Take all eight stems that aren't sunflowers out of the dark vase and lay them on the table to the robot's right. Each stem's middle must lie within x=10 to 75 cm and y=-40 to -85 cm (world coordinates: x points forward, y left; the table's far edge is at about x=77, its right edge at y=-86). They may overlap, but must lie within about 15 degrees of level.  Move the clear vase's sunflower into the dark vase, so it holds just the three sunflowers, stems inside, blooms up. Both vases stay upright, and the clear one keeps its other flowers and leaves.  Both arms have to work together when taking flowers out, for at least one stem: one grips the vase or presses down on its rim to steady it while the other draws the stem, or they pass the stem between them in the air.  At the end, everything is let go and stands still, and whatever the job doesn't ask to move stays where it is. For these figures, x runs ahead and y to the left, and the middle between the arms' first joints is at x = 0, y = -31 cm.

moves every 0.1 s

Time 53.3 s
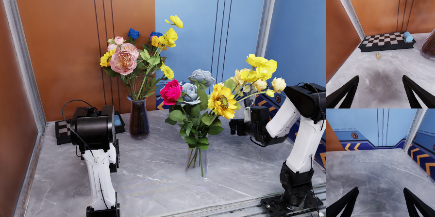C529 R588654504488534593599501512095 L433657464455535582589516542095

R514498499502494503460 L505497510502506498500
R529496498504488506460 L509495519504513497500
R530495497504488506460 L510494521505514497500
R524488494508482507470 L511486528508517496500
R516483492510475508479 L514480533511520496500
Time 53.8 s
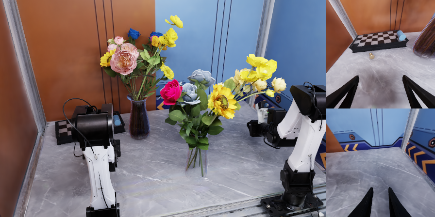C529 R602655504481532593598508518031 L436659469467537587595511531095

R510485492510478506493 L512478529511517497500
R510488491509476506500 L514478530512519497500
R505490489510472507500 L516478530513521497500
R510490491510471508500 L517477534514524496500
R508486496512470508500 L519475535514526496500
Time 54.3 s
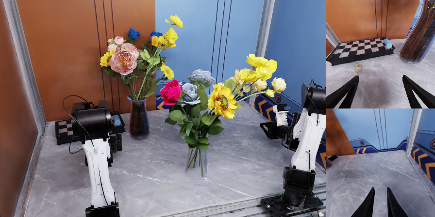C529 R613654502459522588591518538027 L440657479491531595600501510095

R490484505514467507500 L521473533515527496500
R480487511513466507500 L521472532515528496500
R469490517511469506500 L520475527514527496500
R464490521508472505500 L519477523513525496500
R464490518506477504500 L516479517512521497500
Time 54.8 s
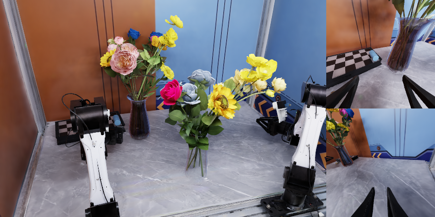C529 R607652510430507571571518568027 L446652490521518596598494480095

R463490518504480504500 L515481514511519497500
R464493519502483504500 L513482513510518497500
R462494523502483504500 L512482514510518497500
R460493523501484504500 L511482514510519497500
R460493522500485504500 L511483513510519497500
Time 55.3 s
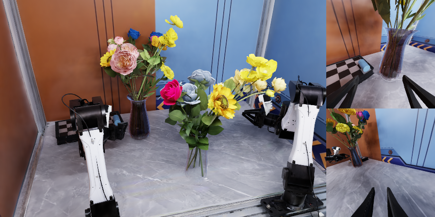C529 R592648519416501554553515583027 L451648496542508591591492459095

R460493520499486504500 L511484512509519497500
R473496513499490503500 L508487507507514498500
R473496512498491503500 L508487506506514499500
R470494512498490503500 L507488506507514499500
R463491516499489503500 L507488510507516498500
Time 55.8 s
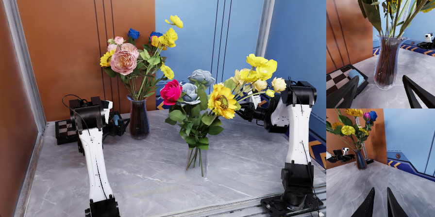C529 R580644525409497541541514590027 L454645500558500582581493442095

R469494511498491503500 L505491507506512499500
R469495508498491503500 L506491505505513499500
R469493508497491503500 L507489505505514499500
R463489511498490503500 L507488509506516499500
R470492507498492502500 L505492505504512499500
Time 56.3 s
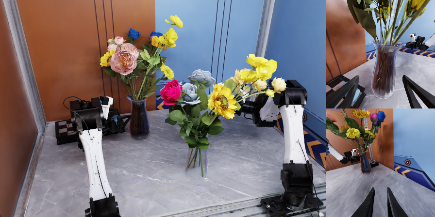C529 R566639529404493529528512595027 L457642504570495571571495429095

R469492504498492503500 L507493504504513500500
R469493504497493503500 L509493503503515500500
R462489506497491503500 L510491507504517501500
R470491504497493502500 L508494504503512501500
R469489503498493503500 L505497500501508500500
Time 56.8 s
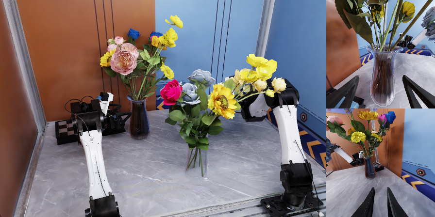C529 R553633529402490518517511598027 L458639506581492558559498419095

R469491502496493503500 L503500498500504500500
R463487503497492504500 L502500500
R471491502497494503500
R469490499498494503500
R469489499497494504500
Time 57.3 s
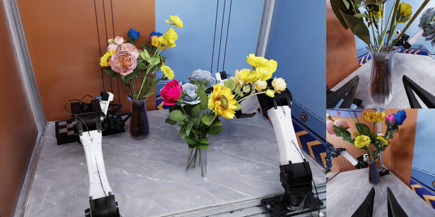C529 R541627528401487507506510599027 L459639506582492556556498417095

R466486500498494505500
R471490501497495504500
R475491500497496504500
R481493501497497504500
R483494502497498504500
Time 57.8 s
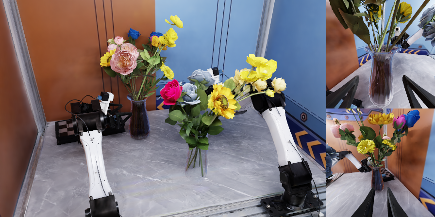C529 R531622526401483498497507600027 L459639506582492556556498417095

R483495502497498504500
R484496502496499504500
R486497503496499503500
R488498503496500503500
R489498504497500503500
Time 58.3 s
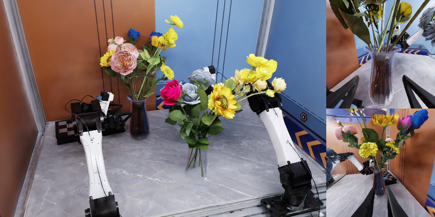C529 R527619524402481494493506600027 L459639506582492556556498417095

R489498504497500503500
R489499505497500503500
R491500505496500502500
R493502506496501502500
R495503506495501502500
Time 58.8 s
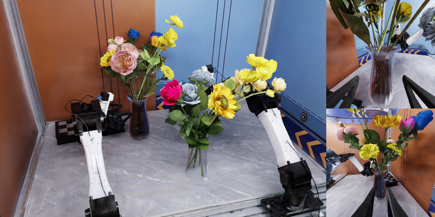C529 R525618523402479492491505599027 L459639506582492556556498417095

R496503507496502501500
R496503507496502501500
R496503507496502501500
R496503506496501501500
R497504504497501501500
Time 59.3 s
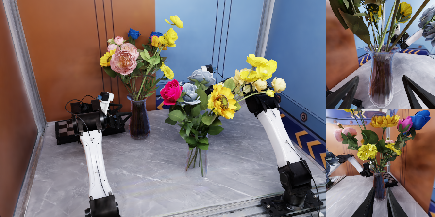C529 R524618525403478494492507599027 L459639506582492556556498417095

R499503503
hold
hold
hold
hold
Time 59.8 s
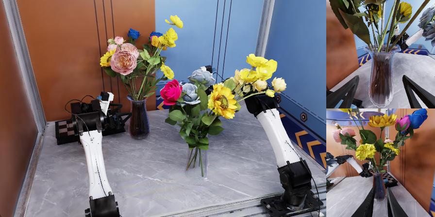C529 R523619525403478495492509599027 L459639506582492556556498417095

L513499506500503499500
L523497512500505499500
L525497512500505499500
L525498512499505498500
L518500511498503498500
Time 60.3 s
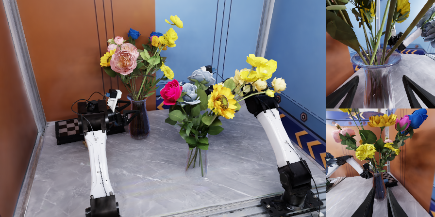C529 R523619525403478495492509599027 L468638510586490549550502413095

L514502512498502497500
L509502510497501497500
L507501509497500497500
L507500507498500498500
L509499506
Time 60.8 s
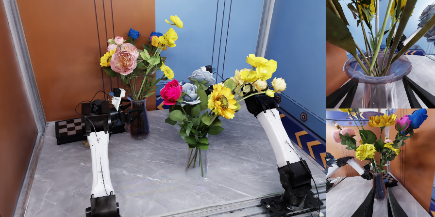C529 R523619525403478495492509599027 L472637513587489547548501412095

L508500506498501498500
L507502507497501498500
L507502507497501498500
L504502505497500498500
L503502503497500498500
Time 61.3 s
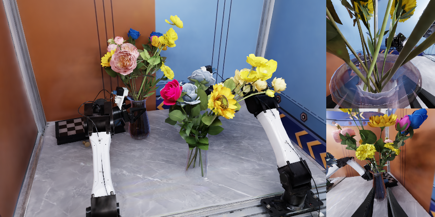C529 R523618525403478495492509599027 L475637514588488546546501411095

L500502503497499498500
L499502503498499498500
L499502502
L500501502
hold
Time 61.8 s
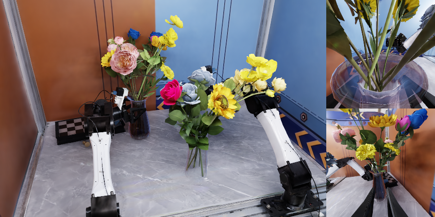C529 R523618525403478495492509599027 L475638515588488546546498411095

hold
hold
hold
hold
hold
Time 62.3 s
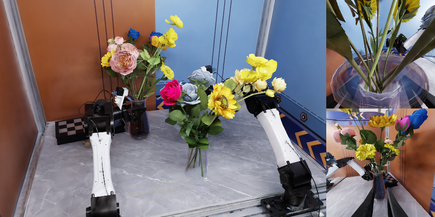C529 R523618525403478495492509599027 L475638515588488547547498412095

R486497496503501500500 L500500500500500501460
R472493492506502500500 L500501500499500500460
R468492491506502500500 L500501500499500500478
R464487486508503503500 L500501499500501500486
R469482485510504505500 L500501499500501500486
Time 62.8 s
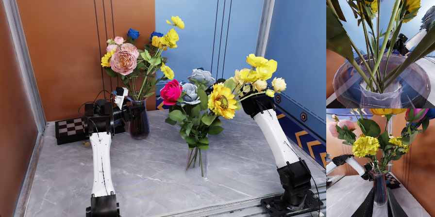C529 R513620521403479492491504599027 L475637515587488547547498412069

R475479487511506507500 L500501499500501500486
R483479491509505506500
R488477491509505507500 L500502499
R492477491509505508500 L500502499
R494476489509504508500 L500502499
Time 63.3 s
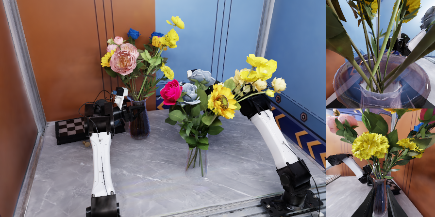C529 R506619517404474492493496600027 L475637515588487546547498412069

R494478488508504508500 L500502499
R494480489507503507500 L500503499
R495480490507503507500 L499503500
R497480491507503506500 L500503500
R499483494505503505500 L500505500
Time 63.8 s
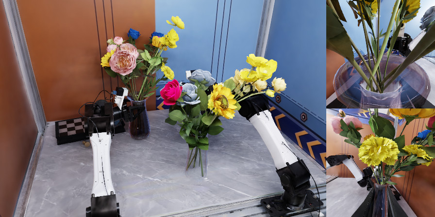C529 R504617514405470492494490599027 L475637515588487546546498411069

R500485496504503504500 L500506500
R500485497503502504500 L499507500
R500486497503502503500 L499508500
R500487497502502503500 L500508500
R500487497502502503500 L500508500
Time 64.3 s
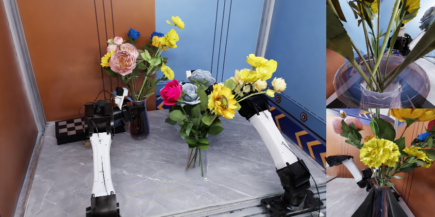C529 R504616514405468492496489599027 L475637515588487546546498411069

R500488497502502502500 L500508500
R500488497502501502500 L500508500
R501488498 L500508500
R501490499 L500508500
R501495499 L500508500
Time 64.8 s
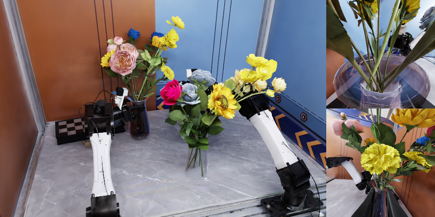C529 R504613513406467493497488599027 L475637515588487546546498411069

R500498500 L500508500
L500508500
L500508500
L500507500
L500507500
L500507500
R493496497503499502500 L500507500
R485492494506499503500 L500507500
R478489494506499506500 L500507500
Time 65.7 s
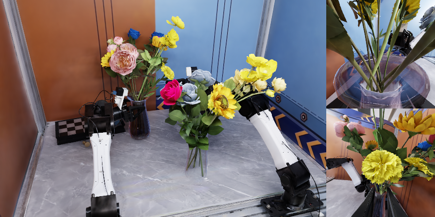C529 R502609512407464490497482598027 L475637515588487546546498411069

R475495497503499506500 L500507500
R481507502499500504500 L500507500
R483519508495500502500 L500507500
R485523510494500502500 L500507500
R485520510494500502500 L500507500
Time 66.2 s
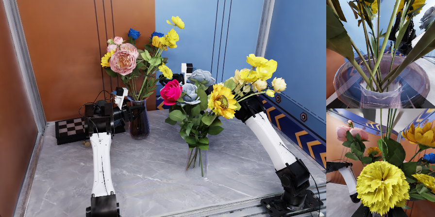C529 R496603510410458487497476597027 L475637515588487546546498411069

R487519507494500501500 L500507500
R488518505494500501500 L500507500
R489518506494499501500 L500507500
R488519506494499501500 L500507500
R487521506494499500500 L500507500
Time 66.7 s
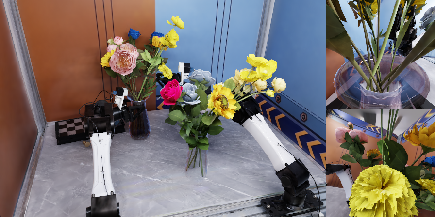C529 R493601509413453486497475597027 L475637515588487546546498411069

R488522506493499500500 L500507500
R490522506494499499500 L500507500
R493523508494500498500 L501507500
R495524508494500497500 L500507500
R495524509494500497500 L500507500
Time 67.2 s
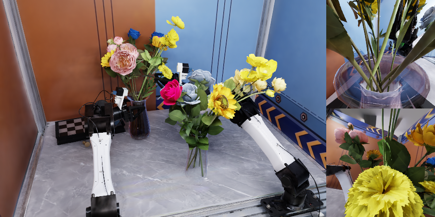C529 R491600508414452485497476597027 L475637515588487546546498411069

R495524508494500497500 L500507500
R495522508494500497500 L501507500
R497515505496500498500 L500507500
R498506502 L500508500
L500507500
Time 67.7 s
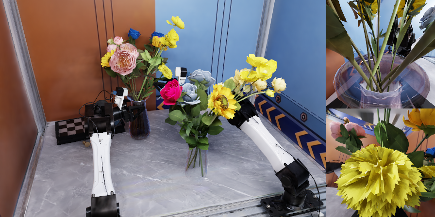C529 R490606510412453488497481598027 L475637515588487546546498411069

L500507500
L500507500
L500507500
L500507500
R499498497 L500507500
R497497495 L500507500
R497496494 L500507500
R496494494500500502500 L500507500
R495491495500500503500 L500507500
R498490496501500503500 L501507500
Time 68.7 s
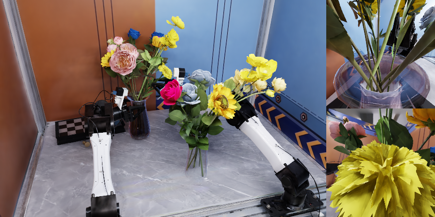C529 R488606509413453488496482598027 L475637515588487546546498411069

R500491498 L501507500
R501493500 L500507500
R502494500 L500507500
R502496500 L500507500
R502497500 L500507500
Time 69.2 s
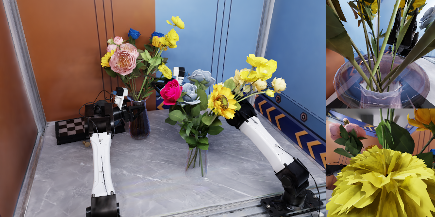C529 R487605508413452488496482598027 L475637515588487546546498411069

R501497500 L500507500
R501497500 L500507500
R501497500 L500507500
L500507500
L500507500
L500507500
L500507500
R501500499500501500473 L500507500
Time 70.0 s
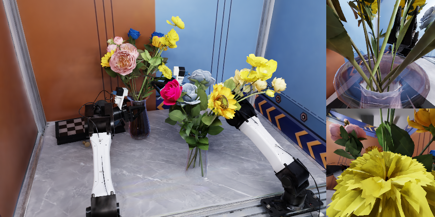C529 R488604508414451488497481598019 L475637515588487546546498411069

R501501498500501500473 L500507500
R500501498500500500490 L500507500
L501507499
R505489502501498500500 L501507499
R510477504500496500500 L500507499
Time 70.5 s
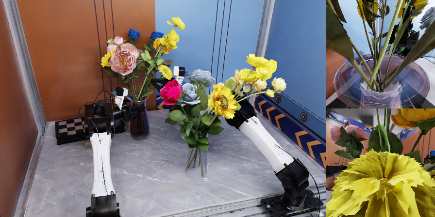C529 R488603508414450487496482598002 L475637515588486546546498411069

R516465505500494501499 L500507499
R521462507499493501499 L500507499
R524460509498494501499 L501507499
R525458508498496501499 L501507499
R526460506498497502499 L501507499
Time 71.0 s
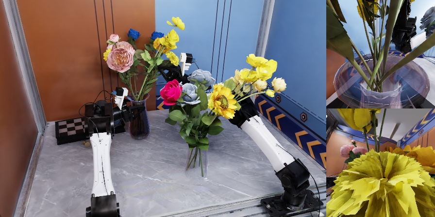C529 R495589511417447482491482598002 L475637515588486546547498412069

R528458503498498503499 L500507499
R532451500499500505499 L500507499
R537444498500502507499 L500507500
R541439501499504508499 L501507500
R542441507496505508499 L500507500
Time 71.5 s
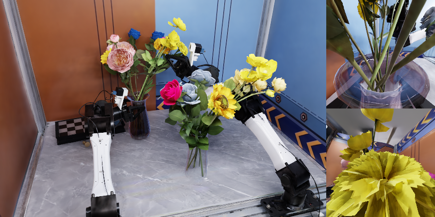C529 R504577513420442485492485599002 L475637515588486546547498412069

R542449514493505509499 L500507500
R541457520490504509499 L500507500
R539464522487503508499 L500507500
R539465522487503508499 L500507500
R529469512491502506499 L500507499
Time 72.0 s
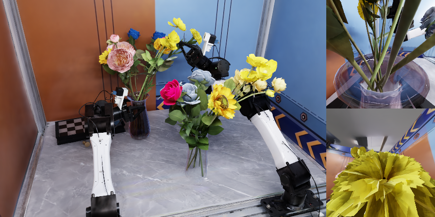C529 R518567522425434496499496600002 L475637515588486546547498412069

R531466510492502506499 L501507500
R534464510492502506499 L501507500
R527471508493501504499 L501507500
R531472511493502504499 L500507500
R531474512492502504499 L500507500
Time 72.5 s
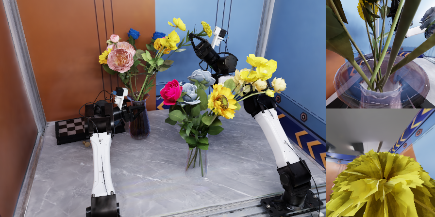C529 R528560527430429504502504600002 L475637515588486546547498412069

R529474511492501504499 L500507500
R528473508494501503499 L500507500
R525475505495501502499 L500507500
R522475501496500501499 L500507500
R519474498 L500507500
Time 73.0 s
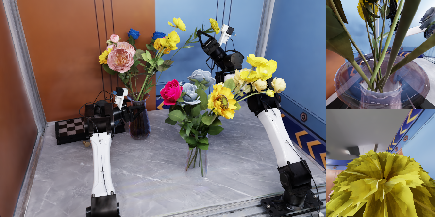C529 R537558533432427512503513599002 L475637515588486546547498412069

R516475496 L500507500
R514477496499500500499 L501507500
R513478496 L500507500
R513480496 L500507499
R513479496499500500499 L500507500
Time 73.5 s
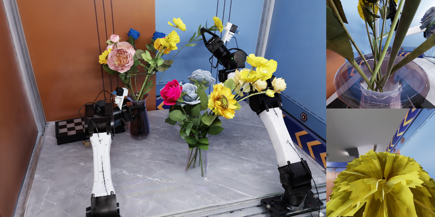C529 R540557535432427514503516599002 L475637515588486546547498412069

R512478494 L501507500
R509479492 L501507500
R507478490 L500507500
R506478489 L500507500
R506479490 L500507500
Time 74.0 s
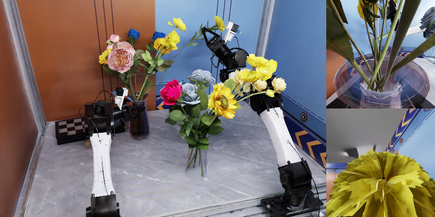C529 R542556536433428515503517598002 L475637515588486546547498412069

R506480490 L500507500
R505482491 L500507500
R503489494 L500507500
L501507500
R498506504 L500507500
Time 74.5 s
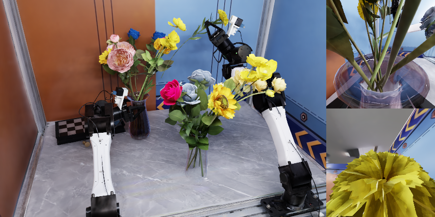C529 R544549533433427513503514599002 L475637515588486546547498412069

R497508505 L500507500
R498507504 L500507500
R498507504 L501507500
R498507504 L501507500
R498506503 L500507500
R498506503 L500507500
R499506503 L500507500
R499506504 L500507500
R500514517495503497499 L500507500
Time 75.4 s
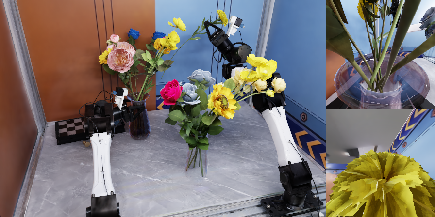C529 R543550533433427513503515599002 L475637515588486546547498412069

R501522530490506494499 L500507500
R501526536487508493499 L500507500
R501532542485510491499 L500507500
R501534543484511490499 L501507500
R501528537487510490499 L501507499
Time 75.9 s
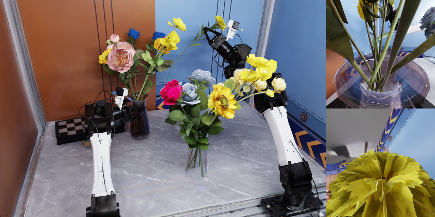C529 R544560546428437531514531594002 L475637515588486546547498412069

R503528535487510490499 L500507500
R505529534488511490499 L500507500
R505526530489510490499 L500507500
R506528530488511490499 L500507500
R508529530488511489499 L500507500
